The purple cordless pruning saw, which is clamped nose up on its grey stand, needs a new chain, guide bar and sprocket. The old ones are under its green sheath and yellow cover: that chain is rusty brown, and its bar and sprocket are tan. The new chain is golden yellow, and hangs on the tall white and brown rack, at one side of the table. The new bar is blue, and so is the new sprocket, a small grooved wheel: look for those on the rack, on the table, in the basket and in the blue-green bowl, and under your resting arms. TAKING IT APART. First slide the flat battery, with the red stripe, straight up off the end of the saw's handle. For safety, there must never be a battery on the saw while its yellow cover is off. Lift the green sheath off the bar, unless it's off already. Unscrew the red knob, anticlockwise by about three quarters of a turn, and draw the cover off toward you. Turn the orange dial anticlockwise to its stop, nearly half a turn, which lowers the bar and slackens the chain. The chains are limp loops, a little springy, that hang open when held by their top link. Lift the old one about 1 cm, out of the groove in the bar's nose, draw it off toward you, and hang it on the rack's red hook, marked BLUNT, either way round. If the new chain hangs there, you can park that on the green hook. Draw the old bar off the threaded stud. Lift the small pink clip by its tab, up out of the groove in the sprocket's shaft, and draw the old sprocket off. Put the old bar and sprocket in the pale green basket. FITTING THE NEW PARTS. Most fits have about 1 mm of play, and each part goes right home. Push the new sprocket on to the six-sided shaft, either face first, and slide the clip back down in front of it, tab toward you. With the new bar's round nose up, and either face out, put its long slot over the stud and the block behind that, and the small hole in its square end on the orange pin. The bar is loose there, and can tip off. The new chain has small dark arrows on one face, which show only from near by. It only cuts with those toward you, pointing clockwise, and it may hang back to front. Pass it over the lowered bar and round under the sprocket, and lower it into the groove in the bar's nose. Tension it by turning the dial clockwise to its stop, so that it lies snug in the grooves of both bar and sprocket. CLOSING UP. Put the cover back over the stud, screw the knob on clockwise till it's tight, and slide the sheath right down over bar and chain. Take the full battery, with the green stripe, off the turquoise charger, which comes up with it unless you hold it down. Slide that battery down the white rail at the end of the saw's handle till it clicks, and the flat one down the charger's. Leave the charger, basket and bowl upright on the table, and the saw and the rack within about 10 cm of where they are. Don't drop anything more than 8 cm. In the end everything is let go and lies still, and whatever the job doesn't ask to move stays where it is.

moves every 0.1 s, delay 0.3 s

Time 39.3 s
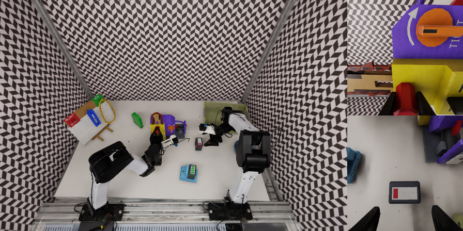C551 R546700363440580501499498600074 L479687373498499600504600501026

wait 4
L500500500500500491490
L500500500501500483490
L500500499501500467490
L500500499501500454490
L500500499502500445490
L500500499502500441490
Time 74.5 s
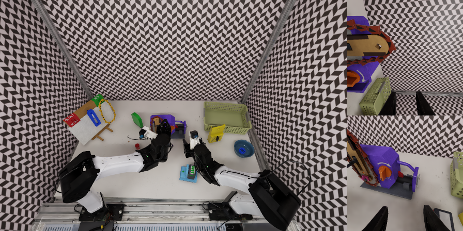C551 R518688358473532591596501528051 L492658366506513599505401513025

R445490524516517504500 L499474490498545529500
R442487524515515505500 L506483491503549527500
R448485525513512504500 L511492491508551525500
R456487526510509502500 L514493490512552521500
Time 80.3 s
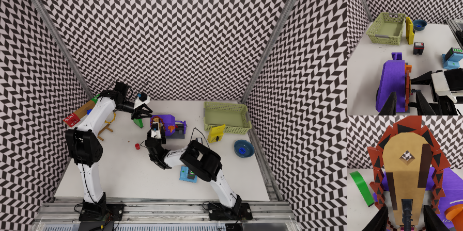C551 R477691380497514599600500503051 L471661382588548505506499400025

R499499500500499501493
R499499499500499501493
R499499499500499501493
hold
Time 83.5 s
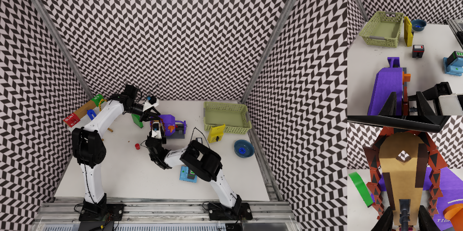C551 R477691380498514599600501502036 L482666381587549503505497400025

L497497500503499501500
L497495500503499501500
L498493500503499501500
L498494500
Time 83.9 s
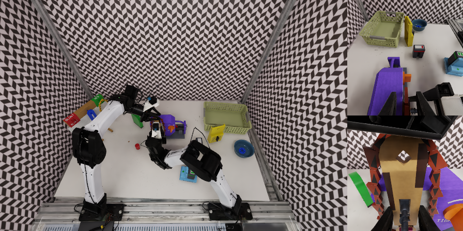C551 R477691380498514599600501502036 L482667382587549503505497400025

L499497500
hold
L500504501
L500503500
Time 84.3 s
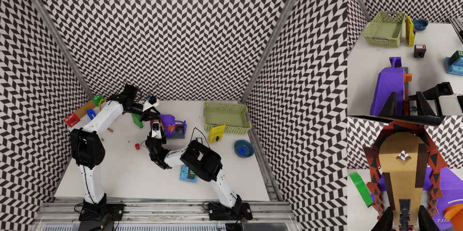C551 R477691380498514599600501502036 L482664381587549506506500400025

L500503500
L500503500
L500503500
L500502500
L500502501
L500502501
L500502500
L500502501
L500502501
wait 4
L500502500499500500475
L500502500499500500475
L500502500499500500491
hold
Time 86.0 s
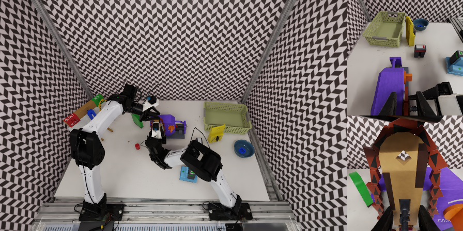C551 R477691380498514599600501502036 L481664381587549506506501400017

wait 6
L500498500
L499496500
L499493500
L498490500
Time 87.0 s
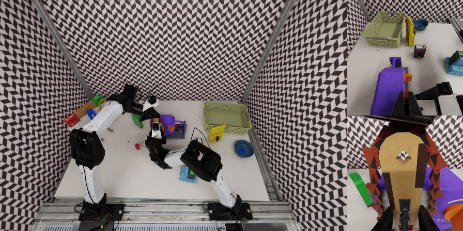C551 R477691380498514599600501502036 L482665381587549506506500400004

L499490499
L499491499
R500500496 L500491494
R500500491 L499491489
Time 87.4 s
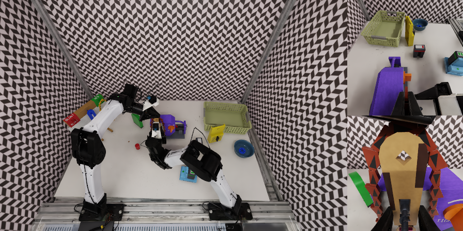C551 R477691380498514599600501502036 L482665382587550504506498400004

R501500486 L499491485
R502501482 L498491481
R501500478 L499491478
R501500477 L500491477
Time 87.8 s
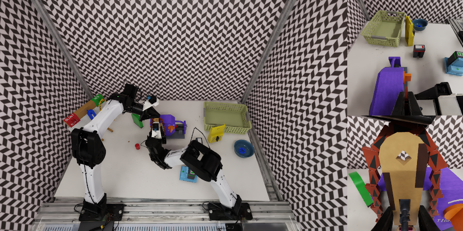C551 R477692380498514599600501502036 L482665381587549505506499400004

R502499483 L501483482
R502496490501503502490 L501473488503500500497
R502495494501503502490 L501467491504500500497
R501495494501502502490 L501460492504500499497
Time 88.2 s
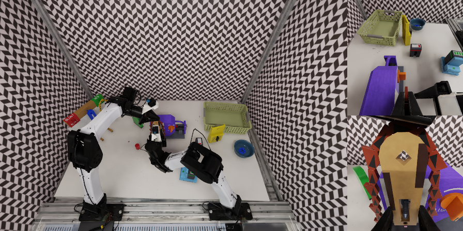C551 R477693375497515599600499503036 L481666377587550504506497400004

R501495488501502502490 L501466492504500499497
R501495482501502502490 L501474492504500499497
R501495480502502502490 L501482492503500499497
R502494485502502502490 L501482493504500499497
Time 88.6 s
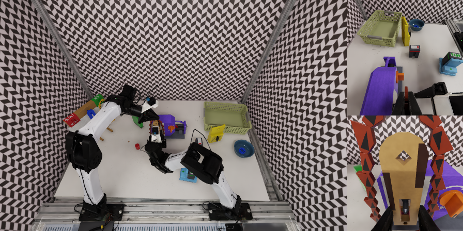C551 R477693374497516599600499503036 L481662376586550504507497400004

R503493488502503502490 L502482493505501499497
R503492489502502503490 L502482493505501499497
R503491487502503503490 L501482494505501499497
R505492488502503503490 L500483496505500499497
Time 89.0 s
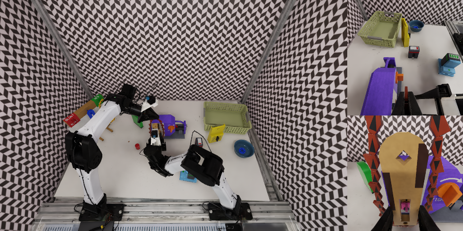C551 R477694370497516599600498504036 L481660376586551504507496400004

R507493489502504503490 L499488498504500499497
R509494491502505502490 L500495501
R509494494502505502490 L501500502
R508493497502505502490 L501503503
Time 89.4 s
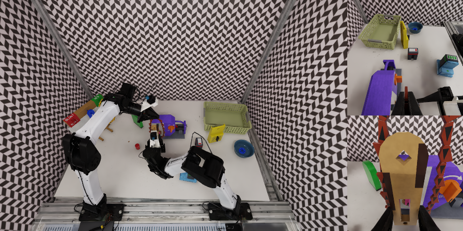C551 R476693366494516598600498506036 L481657374587550505506499400004

R508493498502505502490 L501503503
R508493498502505502490 L501502503
R508493498503505502490 L501502503
R506494498502504502490 L501503502
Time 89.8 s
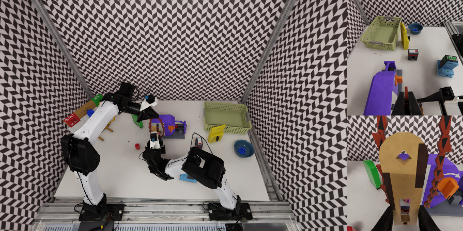C551 R476693365494516598600498506036 L481655374587550506506500400004

R504496499502503502490 L501504502
R502497500 L500504501
R501497500 L500505501
L500505501
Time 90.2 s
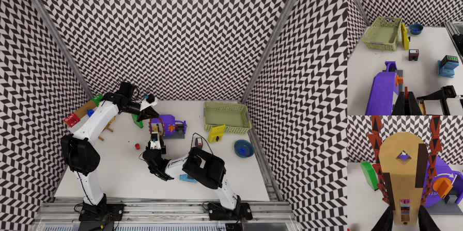C551 R477692365498515599600499503036 L481655374587549506506501400004

L500505501
L500505501
L500504500
L500502500
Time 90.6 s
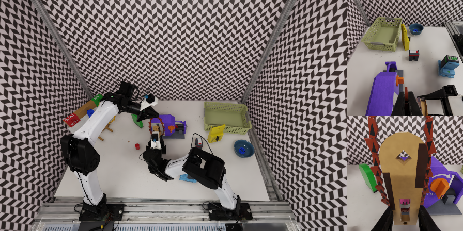C551 R478691365499514599600500501036 L481655374587549506506501400004

hold
hold
R511499498
R524498496499501500490
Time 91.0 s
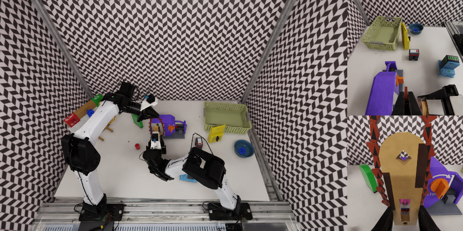C551 R478691365499514599600500501036 L481655374587549506506501400004

R546494495498502501490
R560489497497503503490
R570486505495504504490
R572485514492504505490
R567488524487503503490 L498501487499499500497
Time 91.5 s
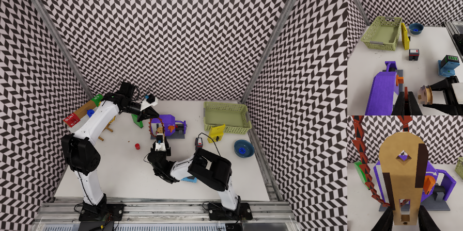C551 R487690361499515599600499501036 L481655374587549506506501400004

R563494528483501501490 L496501474499497500497
R558501534477499499490 L477498468497487499497
R554508537472497498490 L460483471500477497497
R548511542468495499490 L444471485503466496497
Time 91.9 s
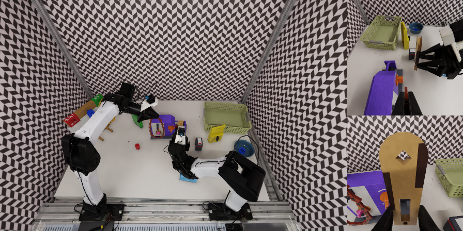C551 R512680367506519598599507492036 L481658373586550505507498400004

R544512544466494501504 L436470500504459497497
R544520543462493503500 L433476511502457498497
R543531542457492503490 L434484514500457499497
R542551537451491503490 L432489515500460500497
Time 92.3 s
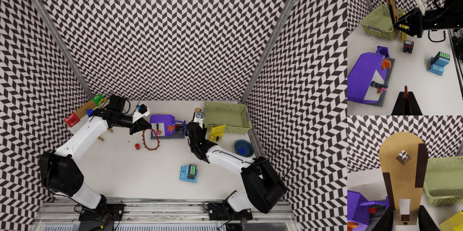C551 R533675381511537592599507485036 L470659361584551519527491404004

R542562530448491503490 L431490514501462501497
R541574517447491504504 L430489513502465502497
R540579507446492504500 L430490511503468503497
R536584495449493504490 L430491509504472503497
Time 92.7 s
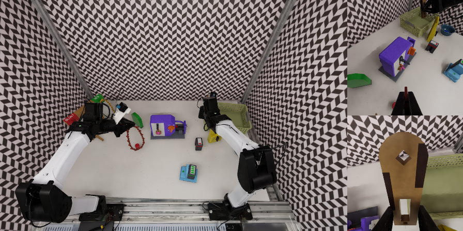C551 R549673398510560579598506482036 L452657362571552547560490420004

R533585487451494504490 L431492506504475503497
R523579479460495504490 L432493505505478504497
R515570478468496504504 L433492503506480504497
R507558478478496504500 L434492502506482504497
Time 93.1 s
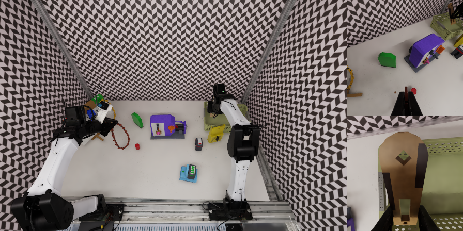C551 R564689411508587548599501483036 L430656364551554567583491445004

R503547486485497503490 L434493502507485505497
R501533490490498503490 L436494504507487505497
R501527491492499503504 L437493505507489505497
R501523492493499503500 L448489509507494505497
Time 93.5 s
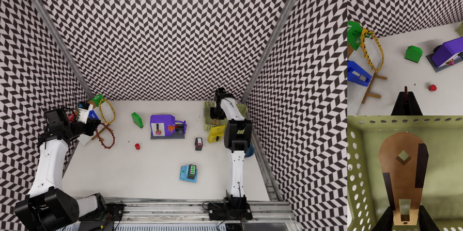C551 R571709409507598520599496486036 L406656365529554579595492470004

R501522492493499503490 L457483513508497505497
R501522491492499503514 L476479512509501506497
R501522490492499503511 L489480507508502505497
R501520490493500502508 L496481503507502505497
